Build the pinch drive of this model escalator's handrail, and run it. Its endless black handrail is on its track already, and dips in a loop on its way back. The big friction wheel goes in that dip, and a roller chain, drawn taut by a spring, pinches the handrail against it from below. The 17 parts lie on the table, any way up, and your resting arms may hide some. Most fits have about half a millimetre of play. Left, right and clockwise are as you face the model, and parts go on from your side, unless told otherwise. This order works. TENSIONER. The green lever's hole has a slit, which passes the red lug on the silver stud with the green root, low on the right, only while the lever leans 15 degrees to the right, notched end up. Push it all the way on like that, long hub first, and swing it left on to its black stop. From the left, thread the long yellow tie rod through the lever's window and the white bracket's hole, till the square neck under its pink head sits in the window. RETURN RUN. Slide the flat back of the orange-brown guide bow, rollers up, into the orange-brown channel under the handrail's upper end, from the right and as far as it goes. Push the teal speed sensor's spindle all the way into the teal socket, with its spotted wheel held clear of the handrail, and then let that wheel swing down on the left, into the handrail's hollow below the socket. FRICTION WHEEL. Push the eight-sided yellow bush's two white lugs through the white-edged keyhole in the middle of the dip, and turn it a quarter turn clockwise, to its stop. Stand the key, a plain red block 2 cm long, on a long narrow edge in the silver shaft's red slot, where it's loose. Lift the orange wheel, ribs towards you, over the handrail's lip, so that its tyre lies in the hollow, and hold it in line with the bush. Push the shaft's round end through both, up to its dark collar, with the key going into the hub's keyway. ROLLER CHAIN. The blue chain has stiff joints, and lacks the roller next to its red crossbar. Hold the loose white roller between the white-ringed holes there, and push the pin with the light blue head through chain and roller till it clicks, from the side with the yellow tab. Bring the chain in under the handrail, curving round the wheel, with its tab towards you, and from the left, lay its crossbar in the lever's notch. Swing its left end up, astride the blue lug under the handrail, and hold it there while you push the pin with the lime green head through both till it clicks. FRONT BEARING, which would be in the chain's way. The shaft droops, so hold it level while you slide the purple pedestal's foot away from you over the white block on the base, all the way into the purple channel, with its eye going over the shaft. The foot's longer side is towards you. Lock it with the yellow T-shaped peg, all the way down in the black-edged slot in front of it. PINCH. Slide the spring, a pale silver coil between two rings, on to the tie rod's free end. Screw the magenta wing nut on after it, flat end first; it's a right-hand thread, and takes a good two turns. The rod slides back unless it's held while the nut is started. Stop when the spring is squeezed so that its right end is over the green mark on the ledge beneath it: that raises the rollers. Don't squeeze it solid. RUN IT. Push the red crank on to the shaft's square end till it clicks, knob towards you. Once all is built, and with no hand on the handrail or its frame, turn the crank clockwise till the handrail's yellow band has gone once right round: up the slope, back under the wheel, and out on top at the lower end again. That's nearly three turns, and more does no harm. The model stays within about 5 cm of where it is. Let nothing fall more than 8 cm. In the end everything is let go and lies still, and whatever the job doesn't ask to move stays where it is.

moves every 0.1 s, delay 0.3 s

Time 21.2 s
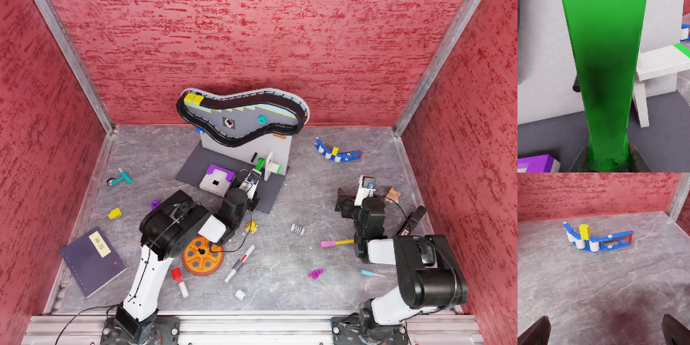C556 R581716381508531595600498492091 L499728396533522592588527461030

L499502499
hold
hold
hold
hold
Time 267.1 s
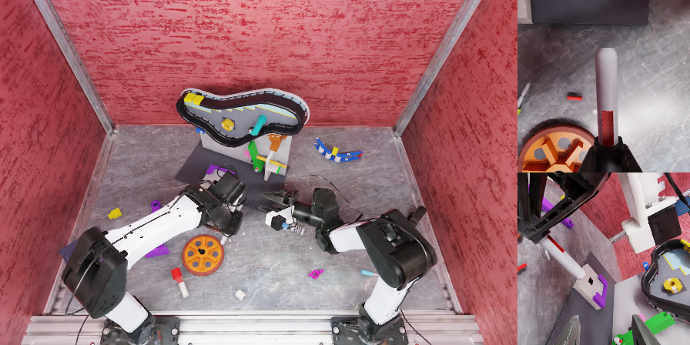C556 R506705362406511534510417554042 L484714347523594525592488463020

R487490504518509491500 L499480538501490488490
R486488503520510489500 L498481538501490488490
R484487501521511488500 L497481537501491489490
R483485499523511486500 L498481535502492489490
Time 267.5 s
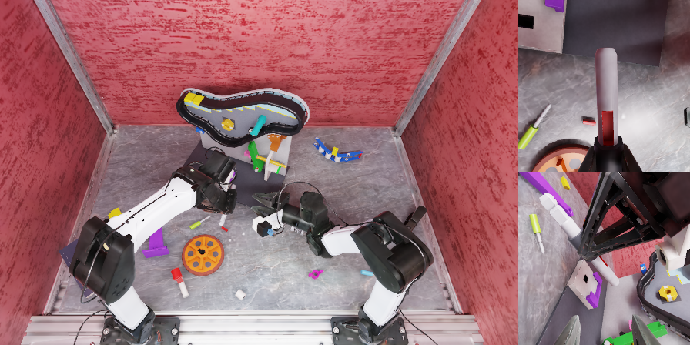C556 R499707362410515541504409542042 L481710361527592528595480475020

R485484498523512485500 L498482530502493490490
R488483498524512484500 L499484523502494491490
R490483497523512483500 L501484521502495492490
R492483496523512483500 L503486515502497493490
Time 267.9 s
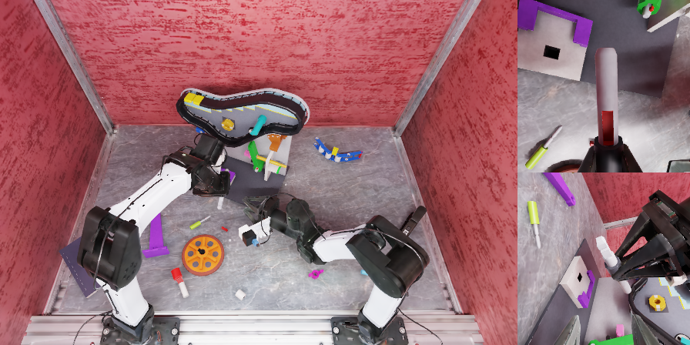C556 R492707359416519550493403524042 L477707374530590532595473487020

R493483495522512483500 L506487509502499494490
R494483498520512485500 L507489504502500495490
R494483501518511487500 L507489504502500495490
R496484508514509492500 L507489504502500496490
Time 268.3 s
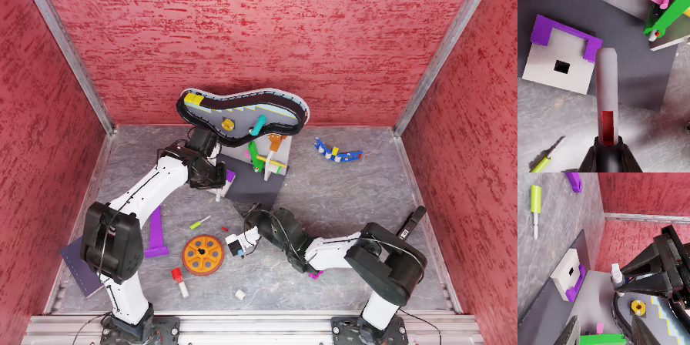C556 R487707355423522560477403506042 L475706379531589533595470492020

R497488512509506495500 L507489504502500496490
R497494513505504497500 L506490504502500496490
R496498511503503498500 L504493502502500497490
R495499510503502499500 L503496501
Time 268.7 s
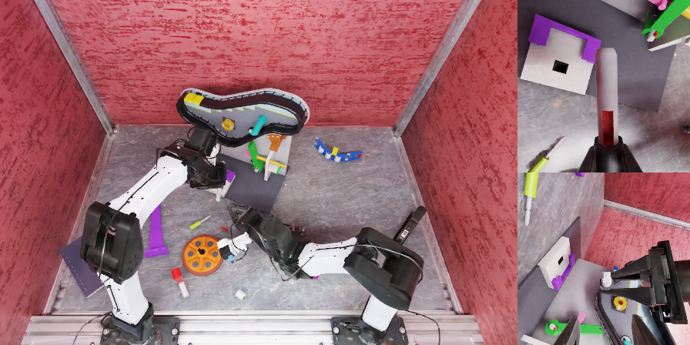C556 R483704354430521569466406493042 L475706379533588533594468492020

R495499510503501499500 L501496501
R495497510 L501497501
R497494508 L500497500
R498493506 L500498500
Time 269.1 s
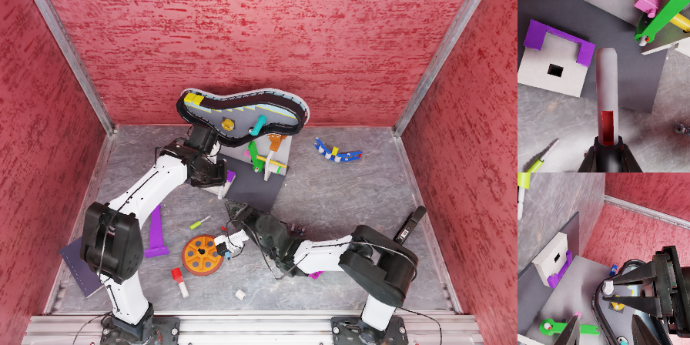C556 R482705356432521570463407492042 L476704380535587534594466492020

R498494504 L500498499
R498494503
R498494503 L499498499
R498495503 L499499499
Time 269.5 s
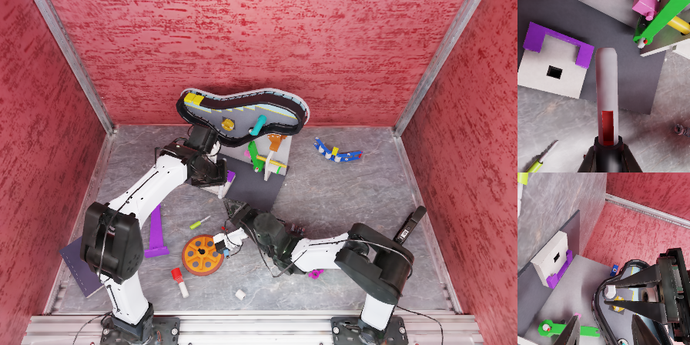C556 R481705358432521571463408492042 L477704380535587535593465491020

R499495502
R499497502
R499497501
R499497500
R499497500
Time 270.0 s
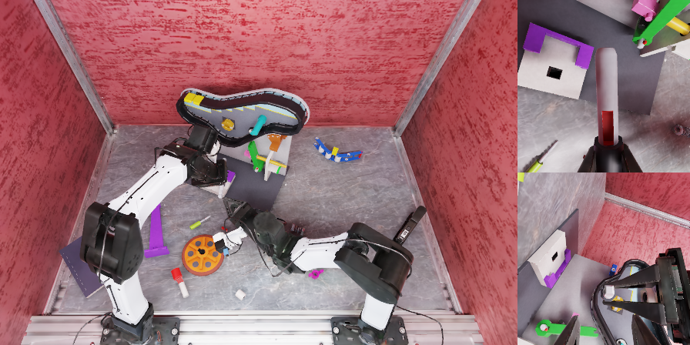C556 R481705359433521571462408491042 L477704380535587535593465491020

R500497500 L499502499
hold
hold
hold
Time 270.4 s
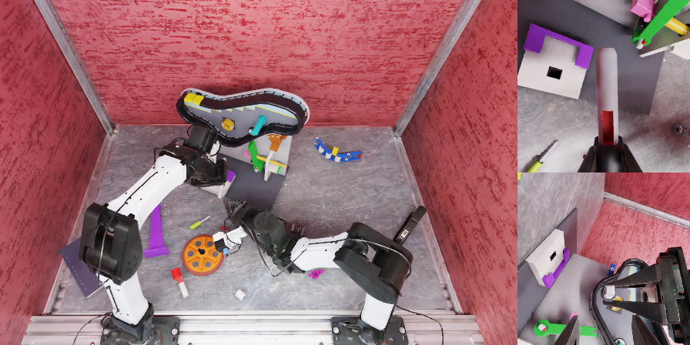C556 R481704359432520571463408490042 L476703380536587535593465491020

hold
R499500501
R497500503500501500500
R494501506
R493503507
R492506509499502499500
R492507510
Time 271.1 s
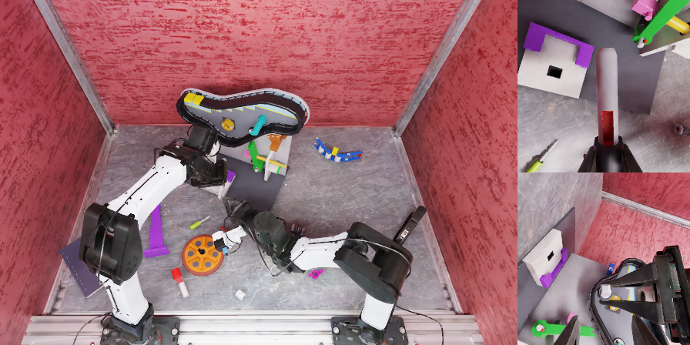C556 R480703359432519571464407490042 L476704380535587535593465491020

R492507511
R494509511
R496510509498502498500
R498510506498501498500
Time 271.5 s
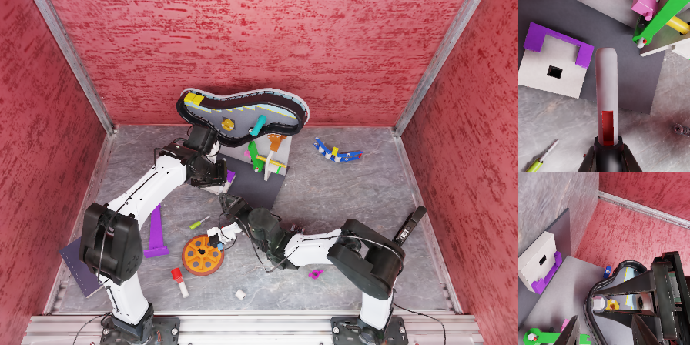C556 R477703362432517571465407489042 L476704380535587535593465491020

R498510505498501498500
R497511505498501498500
R496511507498501498500
R496510506498501498500
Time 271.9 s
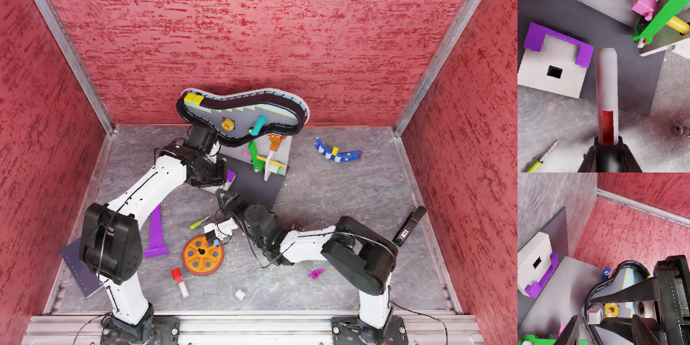C556 R475703365433517572465407489042 L476704380535587535593465491020

R498509504498500498500
R500508502498500498500
R500509500498500497500
R500509500498500497500
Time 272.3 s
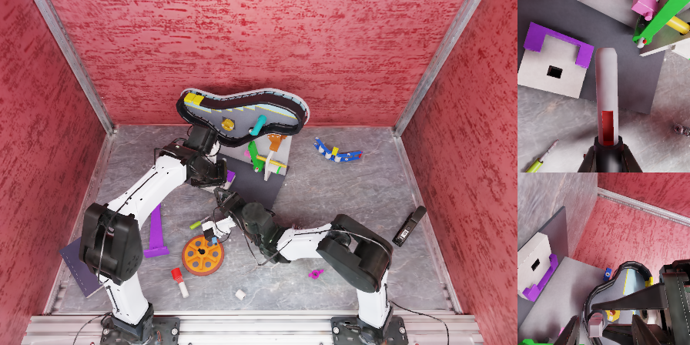C556 R473704367433516573465407489042 L476704380535587535593465491020

R500510499498500497500
R500510499498500497500
R500509499498500498500
R500507499
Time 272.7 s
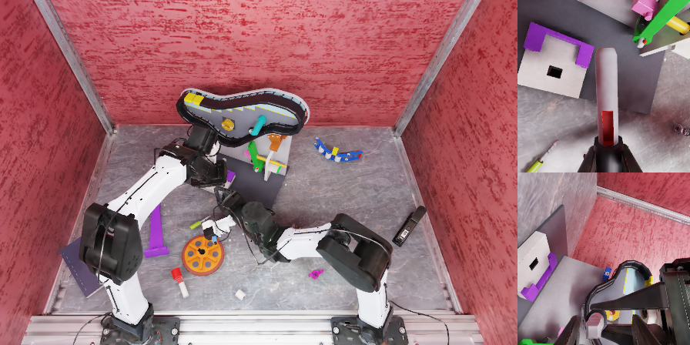C556 R473703367433516573465407489042 L476704380535587535593465491020

R500503499
hold
hold
R500500500500500500460
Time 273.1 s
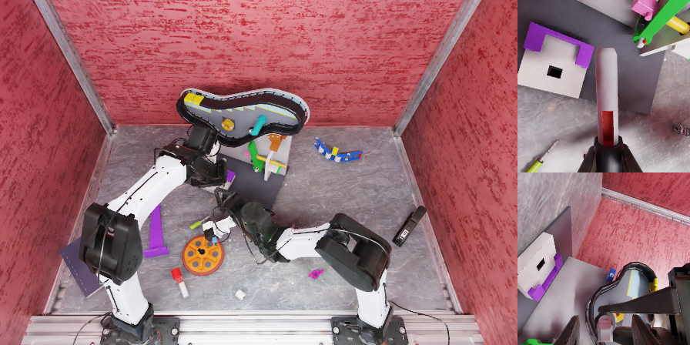C556 R473706367434519573463407490042 L476704380535587535593465491020

R500500500500500500460
R500499500500500500481
R500499500500500500492
R500499500500500500492
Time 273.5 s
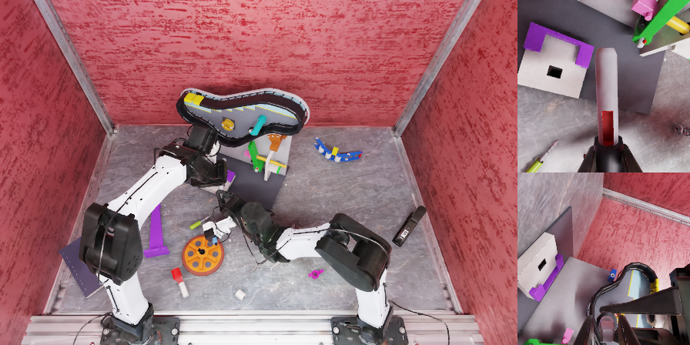C556 R473706367434519573463408491014 L476704380535587535593465491020

R500499500500500500492
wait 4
L500500500500500500515
L500500500500500500515
L500500500500500500514
R500497500
R499495500
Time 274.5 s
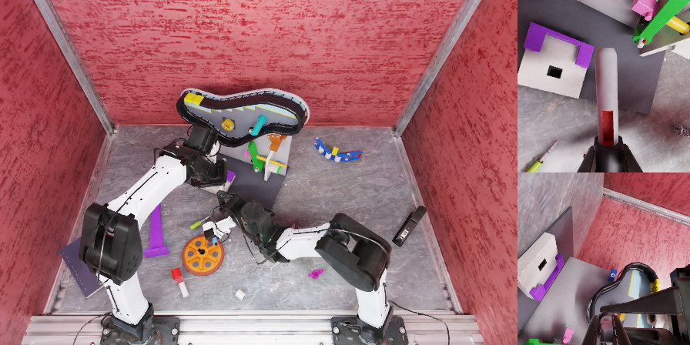C556 R474706367434520573463408491009 L476703380536587535593465491026

R499495500
R499495500
R500495501
R500495501
R499495500
R499496500
R500497500
R500498501
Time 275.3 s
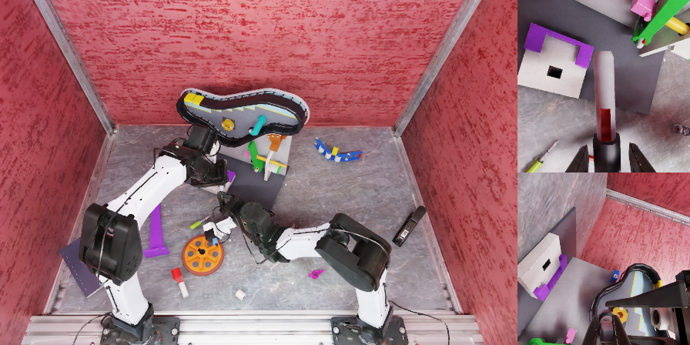C556 R474707367434521572462408492009 L476703380536586535593465491034

hold
hold
hold
R509494506494502505492 L495487496
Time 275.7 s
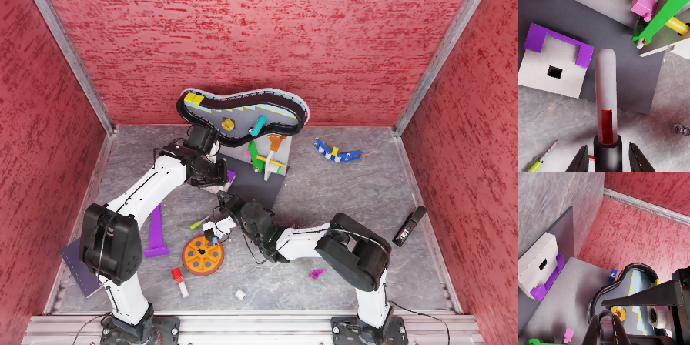C556 R473706367434519573463408491009 L476703380536586535593465491034

R519488511488503509492 L490474491
R519488511489503509492 L490473491
R524484511486504512492 L490472490502507503500
R529486511483505513492 L488481486502514507500
R534489510479506514492 L491494485501520510500
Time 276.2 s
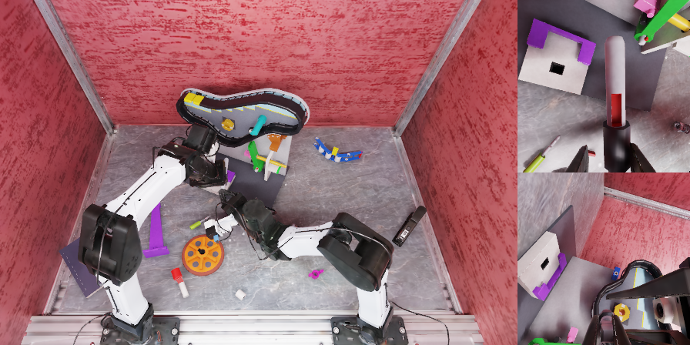C556 R475705369434520572467406496009 L476701379536587535593465492034

R536490507477505515492 L496501485502524511500
R535496503475505515492 L499504487503527511500
R535502499474504515492 L501506489504528510500
R535506496473504515492 L501508491504529510500
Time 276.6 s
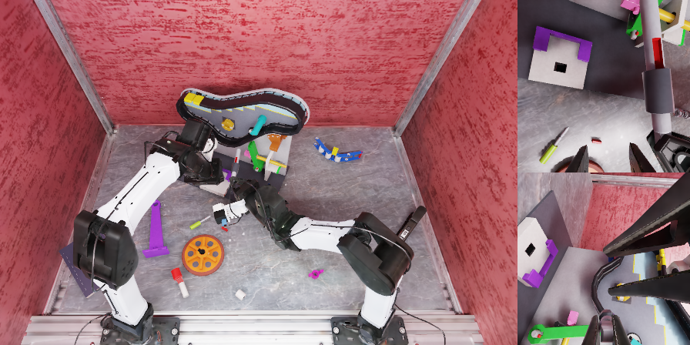C556 R482697374436519574479403507009 L474697376536587533593469483034

R536508494472505515492 L501511492503529510500
R535507493473505516492 L501514491502529510500
R535507491473505516492 L502517491501530509500
R535508489473505516492 L503518490501530509500
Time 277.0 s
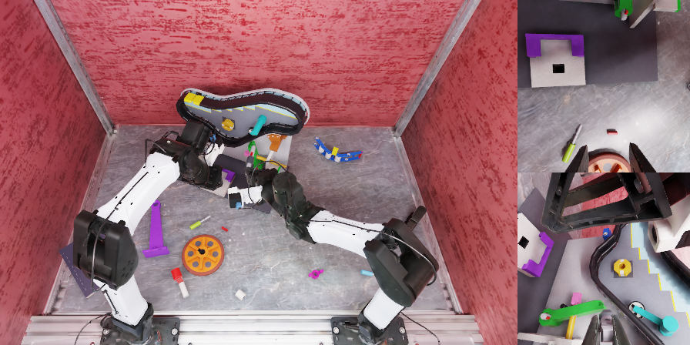C556 R493689378437521575497403525009 L473698373535589528589478460034

R534509487473506516492 L503518489500530508500
R533510484473506516492 L504518488500530508500
R533512483473506516492 L504520487499531508500
R533513482473506517492 L505520486498531507511
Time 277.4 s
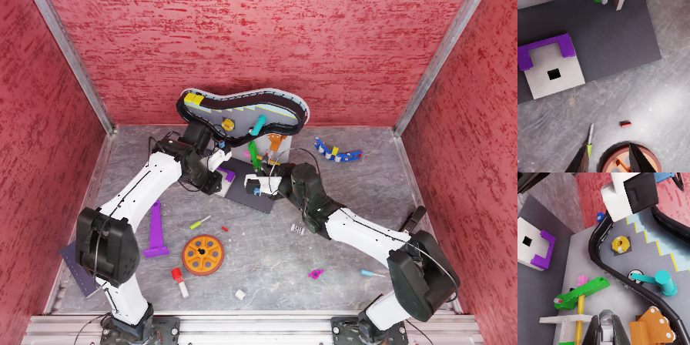C556 R506684379438525574519413545009 L472701372533592523575489435034

R533514481473507517492 L504521485498531507511
R531515479473507517492 L504520485498531506506
R530515477473507517492 L505519484498532505500
R529516476473507518492 L505520483497532505500
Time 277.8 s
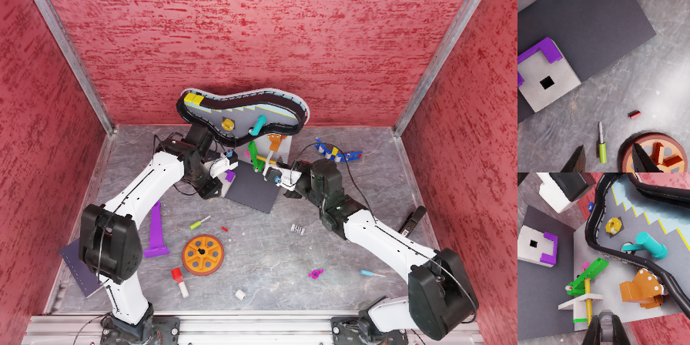C556 R515681378439528574535425557009 L472704370532593517559495419039

R528517475473507518492 L505521482496532505500
R526518474473507518492 L504521481496532504500
R525519473473507519492 L504520481496532503500
R524520472473507519492 L504519480496532503500
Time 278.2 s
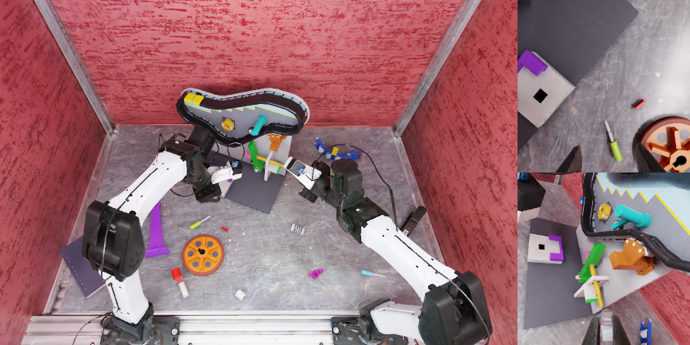C556 R526678375441531574552444565009 L471707368530595512535500406044

R523520471473507519492 L504519480495532502500
R521520470474508519492 L504520479495532502500
R519520469474508520492 L504520479495532502500
R517521468474507520492 L504520478494531501500
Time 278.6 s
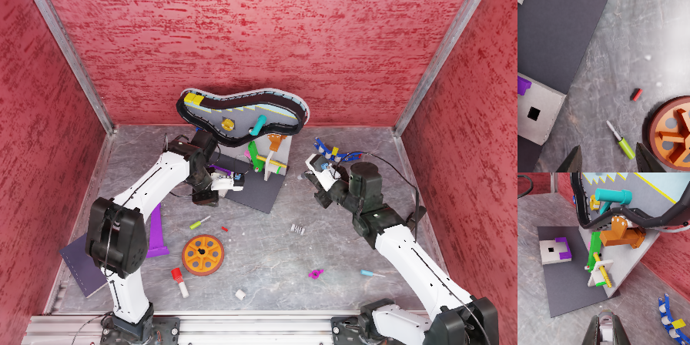C556 R537677370442534574568470567009 L471711366528596505504504400044

R516521470475507520492 L505520478494531501500
R509521476479504515492 L504517480494523500500
R506521477481504514492 L504518480493521500500
R505520478481504513492 L505519481493519500500
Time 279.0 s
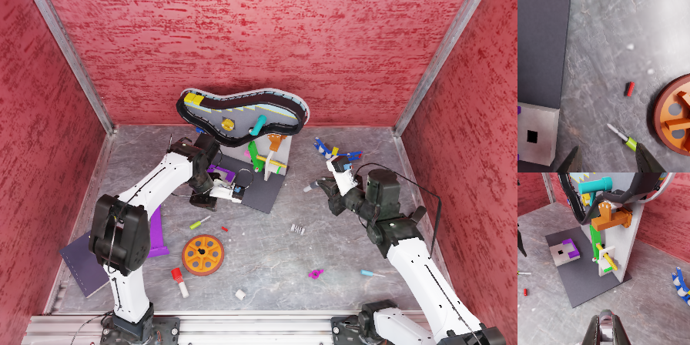C556 R545677364443535574578495563009 L471714364526596498476505403044

R504518481484503510492 L505517483493515500500
R502517484487502508492 L506518483493511500500
R500517487488500506492 L506517485493507499500
R501517488489500505492 L507518487494505499500
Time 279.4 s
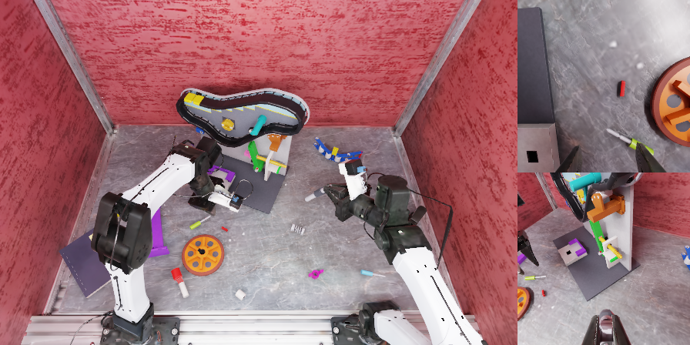C556 R549678360443537573581512557009 L471717362525597494458505409044

R501516489490500505492 L507518488494504499500
R500515489491500504492 L508518488494503499500
R500514489492500504492 L508517488494503499500
R500515489492500504492 L507516488493503499500
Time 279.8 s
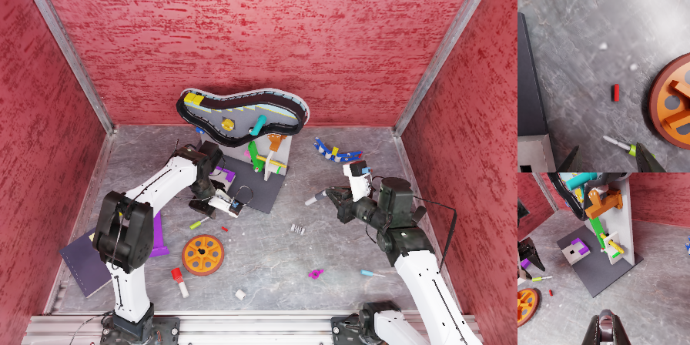C556 R550678358442538572581519555009 L471721361524597492454504411044

R500516490492500503492 L506513489493502499500
R499516490492499503492 L505511489493502499500
R499516491492499502492 L505509488493502499500
R499516491493499502492 L504509488493502500500
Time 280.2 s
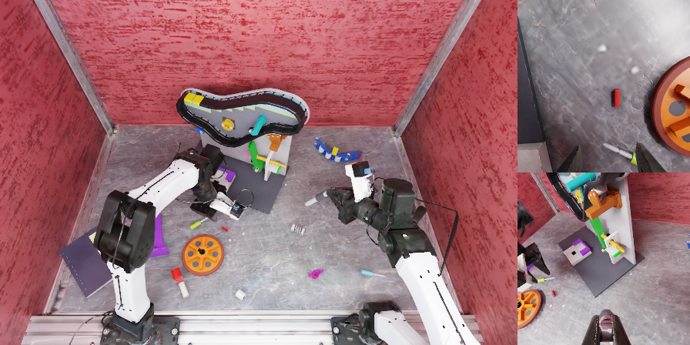C556 R550678357442537572581522554009 L472723360524597492453504412044

R499515492493499502492 L504509487493502500500
R499513493494499501492 L504509487493502500500
R499508496496500501492 L503508488494502500500
R499504498 L501504491495501500500
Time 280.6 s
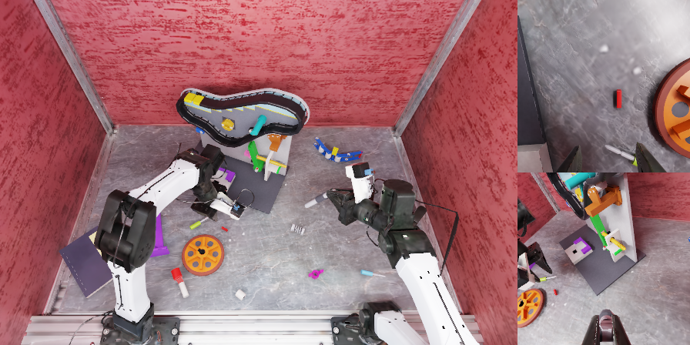C556 R550679356442538571581524553009 L472724361524597492453505412044

R499502499 L500501494
L500500497
hold
hold
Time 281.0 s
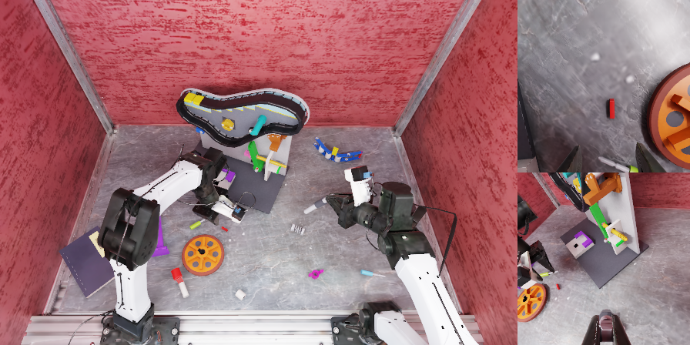C556 R550682355441541570581527552009 L473726358525596487451500413044

hold
hold
L501502501
L501505501
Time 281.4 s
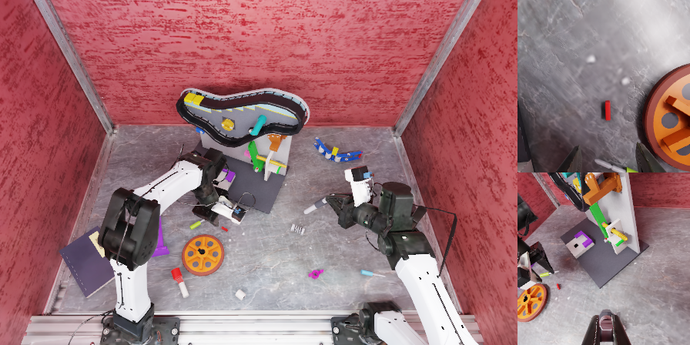C556 R550682355441541570581528552009 L473726357524596485451499413044

L502509500
L502512499
L503517499
L504519500
L505519501
L505517503
L505514504503499499500
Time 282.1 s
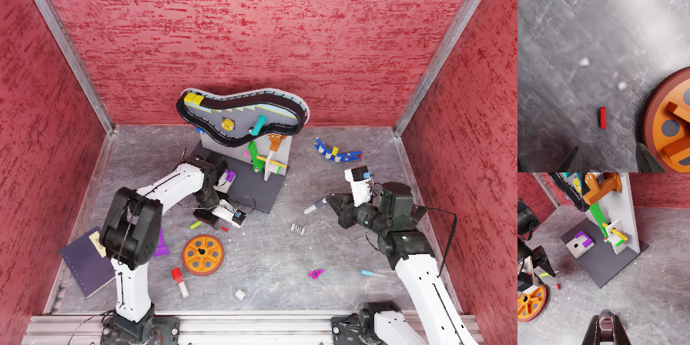C556 R550682355441541570581528552009 L474730356524596484450498413044

L504509505503499499500
L504508504
L503508503
L503510502
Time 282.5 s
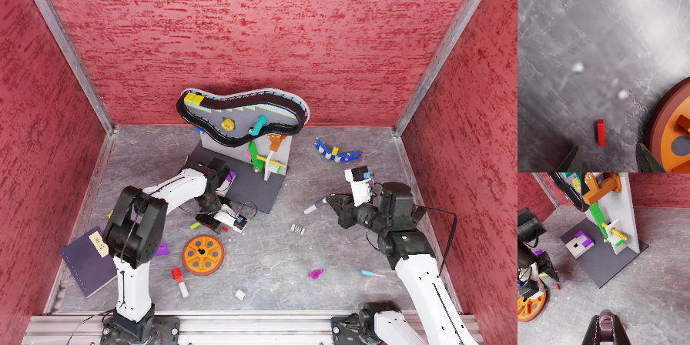C556 R550682355441541570581528552009 L475735355524596484449498414044

L503511502
L503510502
L502507503
L501504503
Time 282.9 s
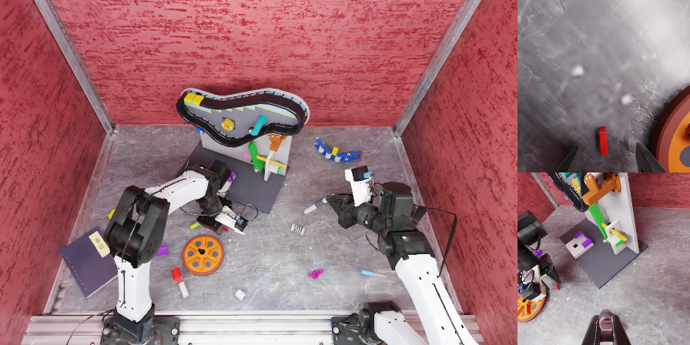C556 R550682355441541570581527552009 L475736355524596484449499414044

L501502503
L500501503
L500502502
L500501502
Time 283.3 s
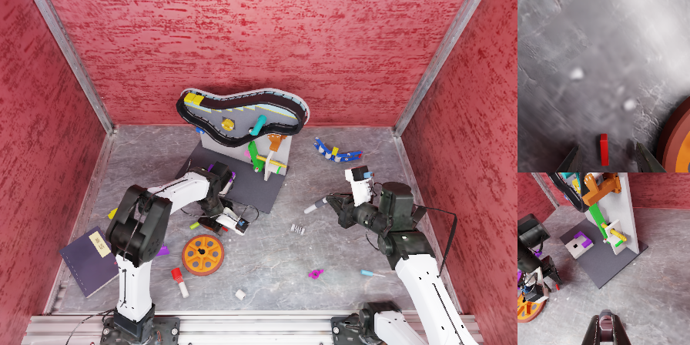C556 R550682355441541570581527552009 L476738355524596485449499414044

L500501501500498500460
L500500501500499500460
L499500501500499500477
L499500500500500500495
